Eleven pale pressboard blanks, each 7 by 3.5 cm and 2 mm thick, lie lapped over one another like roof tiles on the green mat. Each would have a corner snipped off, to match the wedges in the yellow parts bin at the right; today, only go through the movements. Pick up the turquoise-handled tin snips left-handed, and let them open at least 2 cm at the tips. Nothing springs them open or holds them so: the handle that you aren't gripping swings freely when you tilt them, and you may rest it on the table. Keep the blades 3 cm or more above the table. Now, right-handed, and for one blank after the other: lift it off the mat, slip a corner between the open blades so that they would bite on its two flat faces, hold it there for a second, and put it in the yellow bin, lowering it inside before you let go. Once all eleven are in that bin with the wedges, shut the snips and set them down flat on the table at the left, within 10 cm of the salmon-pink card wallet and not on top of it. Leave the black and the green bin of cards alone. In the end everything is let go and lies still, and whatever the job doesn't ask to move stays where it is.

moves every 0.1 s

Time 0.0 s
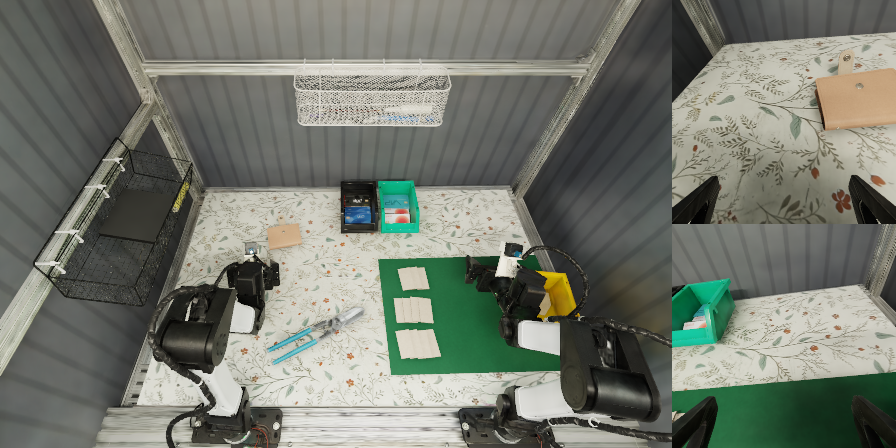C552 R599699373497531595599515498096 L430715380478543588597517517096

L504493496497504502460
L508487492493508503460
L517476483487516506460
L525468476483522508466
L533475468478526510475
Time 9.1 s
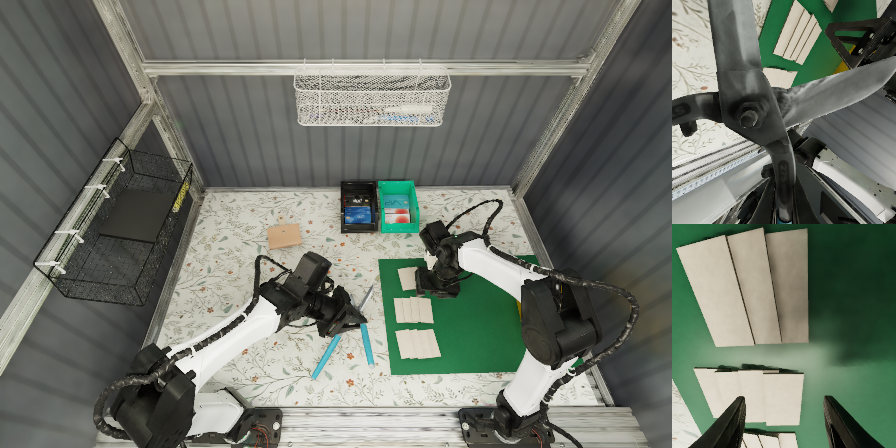C552 R559717355492600502599508494054 L510692321580559496554430546013

R498499492495500500500 L526458518506483459490
R498499493496500500500 L522462522516487460490
R499500495497500500500 L520461526523491462490
R500501496 L519460529531496468490
L517462531536498473490
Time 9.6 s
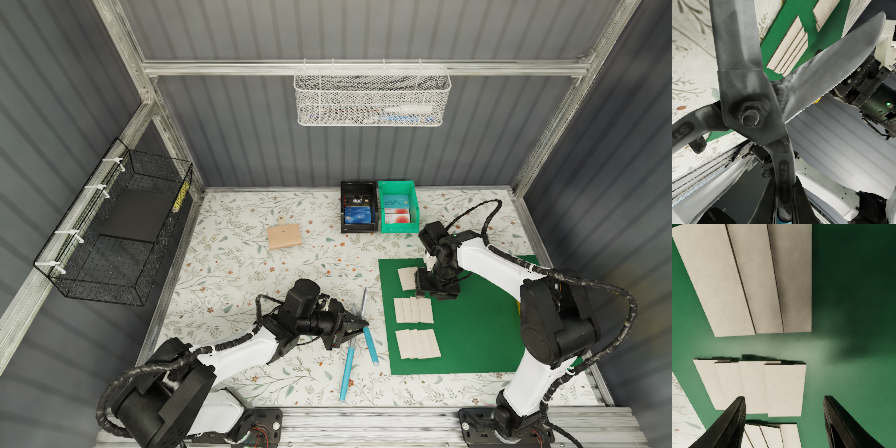C552 R558717353492600498599508494054 L512702323591540509529422555013

L514462530538500478490
L512459529538501480490
L512456527538502482490
L511458523537502484490
L510457518533503485490
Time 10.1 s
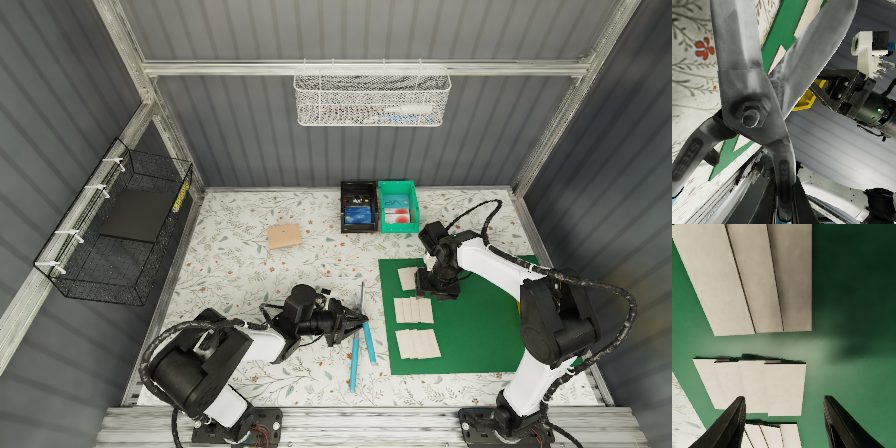C552 R558717353492600498599508494054 L513707329593532516523412542013

L510456515531503486490
L510454514528502487490
L510454512526502487490
L510455511523502488490
L509457510522502489490
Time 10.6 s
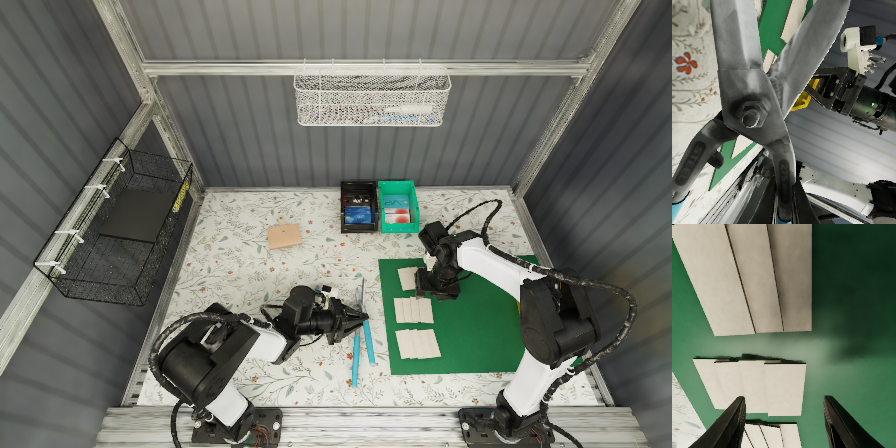C552 R558717353492600498599508494054 L513707331594529517522409536013

L509458510521502489490
L509458510521502489490
L509459510520502489490
L508462509517501490490
L507465508514501491490
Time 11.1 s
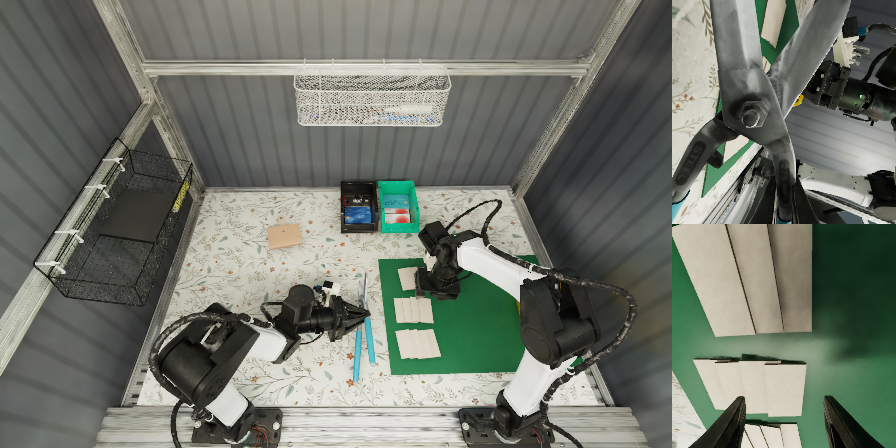C552 R558717353492600498599508494054 L514703332595524518519405527013

L505471506511500493490
L504478504509500494490
L502487502505500496490
L501495501502500498490
hold
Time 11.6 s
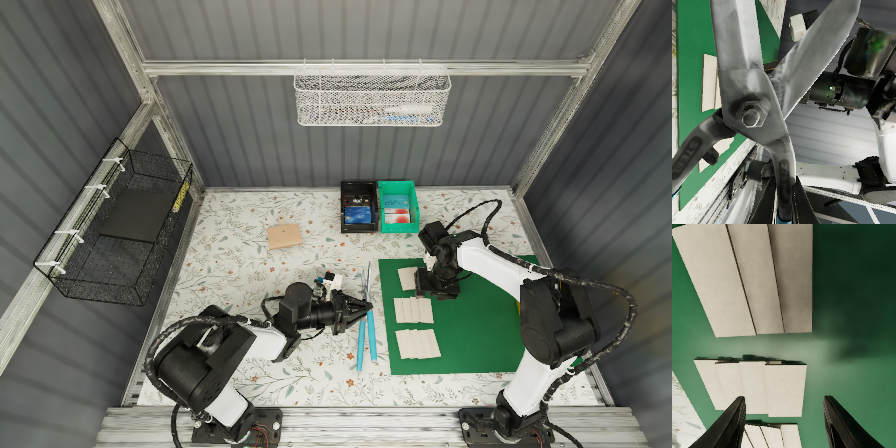C552 R558717354492600498599508494054 L516696334597516520513402517013

hold
L500502500
L500502500
L500502500
L500502500
L500502500
L500502500
L500502500
L500502500
R499507499 L500502500
R498513498500501501500 L500502500
R498517498 L500502500
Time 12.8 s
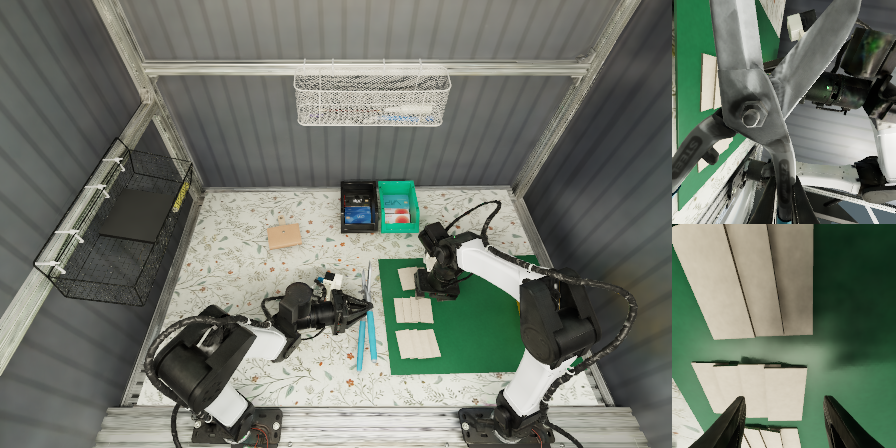C552 R558718353492600499599508494054 L516696334597516520512402518013

R497517498500501502500 L500502501
R496514500 L500502501
R496510500 L500502501
R496509501 L500502500
R497510500
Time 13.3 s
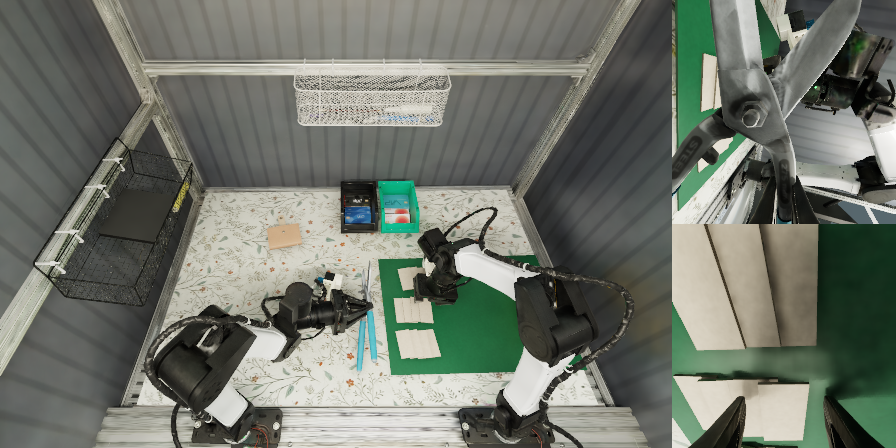C552 R558723353491600499599509493054 L516696334597516520513402518013

R497511499
R498509498
R498507499
R498507498
R498507497
R498507498
R498507497
R498507497
R498507497
R498507497
R498507497
R498507497
R498507497
R498507497
R498507497
R498507497499500501470
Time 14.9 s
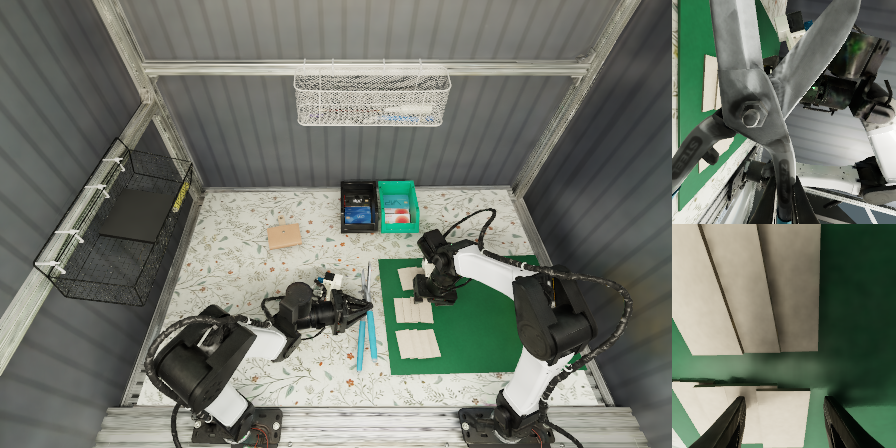C552 R558724353491600499599509493048 L516696334597516520513403518013

R498507498499500501470
R498506497499500501483
R498505497499500501490
R498505497499500501490
R498505497499500501490
R498493498499504502490
R498480498499507502490
R493462502499517504490
